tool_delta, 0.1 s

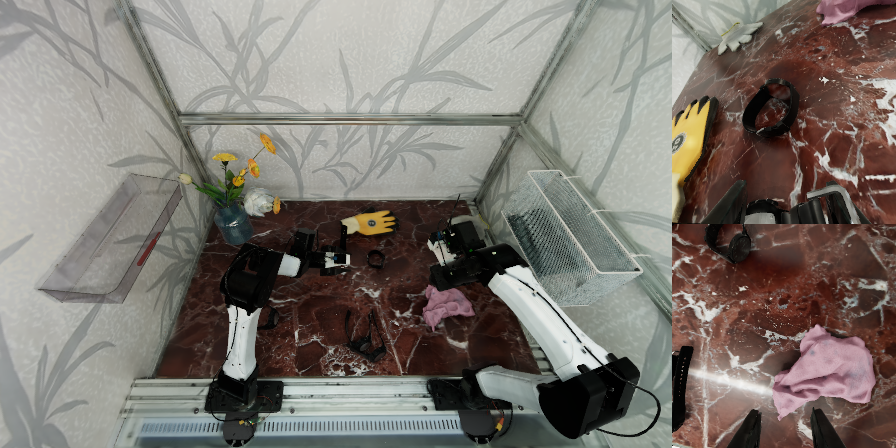R 291 694 379, -9 93 34, 96 0 27, 32. L 40 834 520, 91 38 16, -3 45 -89, 49. Camera 880, 0 77 64, 100 0 0

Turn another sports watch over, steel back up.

R500500500500500500501 L500500489500500501501
